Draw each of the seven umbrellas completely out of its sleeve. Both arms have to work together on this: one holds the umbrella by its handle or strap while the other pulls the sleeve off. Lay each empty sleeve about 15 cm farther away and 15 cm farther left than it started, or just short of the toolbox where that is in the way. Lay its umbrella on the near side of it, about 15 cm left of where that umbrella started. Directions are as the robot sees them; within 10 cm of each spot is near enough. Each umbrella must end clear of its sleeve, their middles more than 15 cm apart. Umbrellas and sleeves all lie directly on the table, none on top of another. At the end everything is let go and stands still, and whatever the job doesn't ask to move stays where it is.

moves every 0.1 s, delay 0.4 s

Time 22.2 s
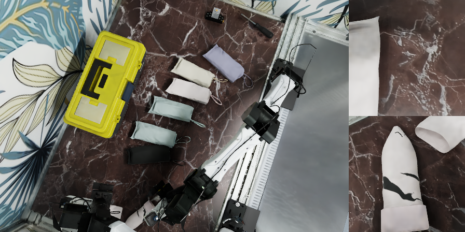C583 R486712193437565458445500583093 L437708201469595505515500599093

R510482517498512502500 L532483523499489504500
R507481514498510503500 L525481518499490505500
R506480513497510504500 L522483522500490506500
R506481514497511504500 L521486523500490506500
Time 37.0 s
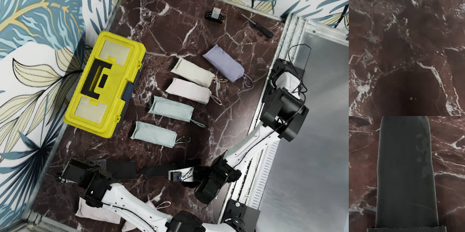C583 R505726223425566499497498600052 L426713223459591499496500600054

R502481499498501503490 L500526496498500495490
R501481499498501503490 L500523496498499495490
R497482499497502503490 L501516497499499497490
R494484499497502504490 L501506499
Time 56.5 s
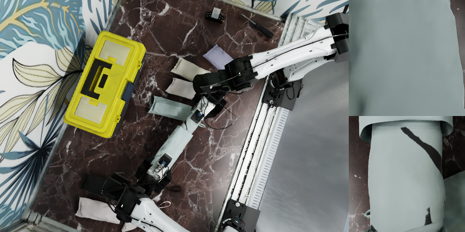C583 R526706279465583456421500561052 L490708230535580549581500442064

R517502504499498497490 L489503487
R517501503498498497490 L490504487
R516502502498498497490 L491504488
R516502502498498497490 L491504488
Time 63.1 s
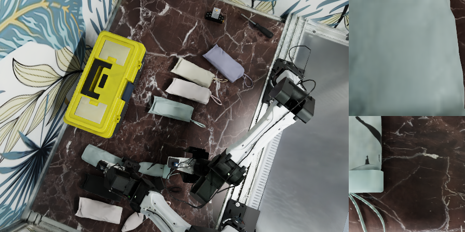C583 R511707233444583506516503599075 L448727226450584522540500592064

R513482528503496509500 L496496501501497505521
R520486537505496507500 L496495501501497505519
R513486529504497507500 L496495502501498505500
R511486529503498507500 L496495502502498505500
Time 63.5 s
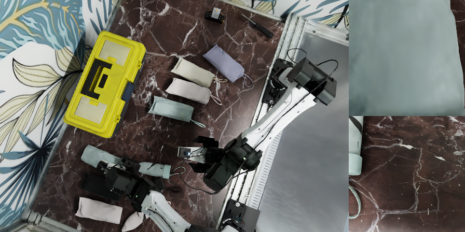C583 R518703241441581503511504599075 L447727226448583522539500592065

R512491534504499506500 L496494503502498505500
R518494543505500504500 L497494503501499504500
R512493534504501504500 L498495502
R506500535503504501500 L499483502
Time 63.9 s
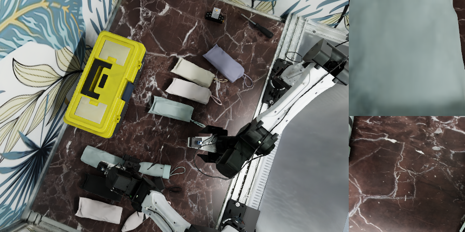C583 R525699250438578500505504600075 L447727225447582521537501593084

R504511538504507498500 L499472501
R504516534504507497500 L499472501
R501518528504508497500 L498462502502502502500
R497517521502508497500 L497458503502503503500
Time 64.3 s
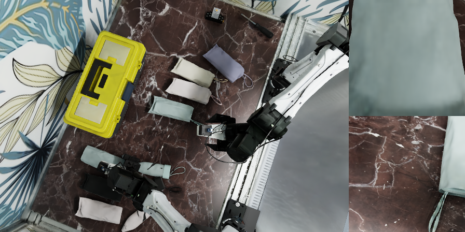C583 R531697259436577499504505600075 L447727226445581520536501593084

R495519520502509497500 L498457503502504502500
R495520520502510497500 L499460503502504502500
R497518514503507498500 L499470503502504502500
R497518512503506498500 L501477504501506501510
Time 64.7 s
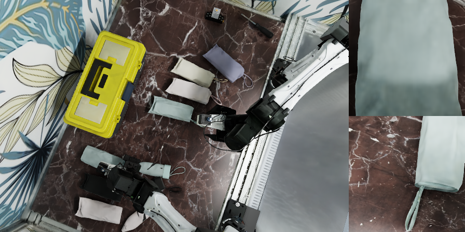C583 R532701267440580503510503600075 L448722225446582520536502593084

R496517511503506498500 L502480504501507500510
R496518512503507498500 L502479505502507501505
R496518512504507497500 L501475507503507502500
R497517512504506498500 L500473507503507503500
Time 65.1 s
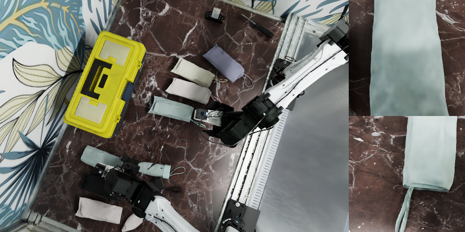C583 R531704270442581506515504599075 L448715225445581520537502593088

R497516512504506498500 L500474507503507502500
R496515512503506498500 L500476507503507502500
R497513511503505499500 L499478507503506502500
R499511510504504499500 L497480506503505502500
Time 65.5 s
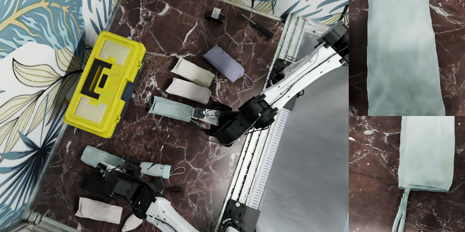C583 R529708272445583508519503598075 L450713225447582522541502591093

R500509508504504500500 L496481505503504502500
R500509509504503499500 L496481505503504503500
R500509509504503499500 L495481505503503503500
R500509509504503499500 L495483504503502503500
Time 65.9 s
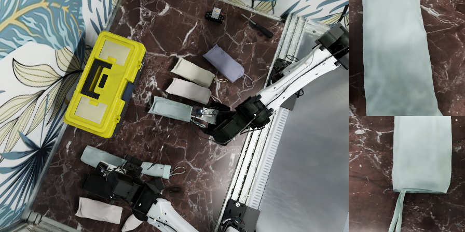C583 R528709272446583509521504598075 L451712226448582524544502590093

R501508508504503499500 L496488502
R500504507504502500500 L498496499
R499500506503502501500 L500501498
R499499505 L500503498
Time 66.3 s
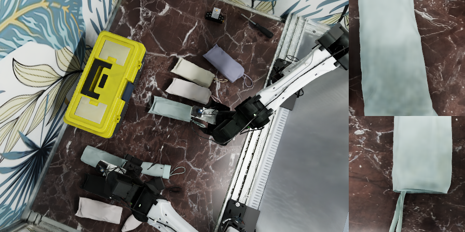C583 R529710273446584509522503598075 L450708227447581527546501589093

R500499503 L501503499
L501502499
L501503499
L501503499
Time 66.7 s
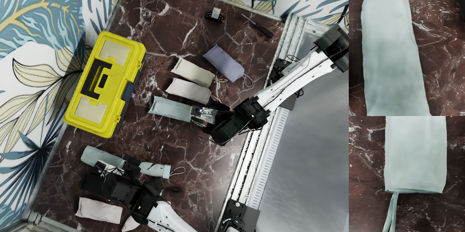C583 R528711274446584512524501597075 L450707227446580528547501588093

L501502499
L501502499
L500502499
L501502499
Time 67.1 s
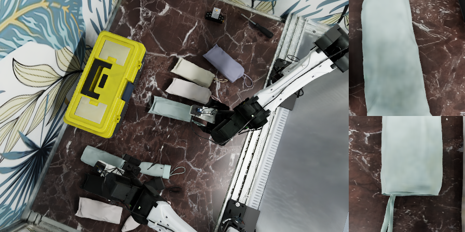C583 R528711274446583513524500597075 L450707227446580528547501588093

L500502499
L501502499
L500502499
R489503499 L501501500499502499500
R478505499 L503501501499504499500
R468514500 L504499502499508499500
R461517499498498502500 L505497504500511499500
R467521497496497503500 L506495505500513500500
R475524495496496504500 L507492506500515500500
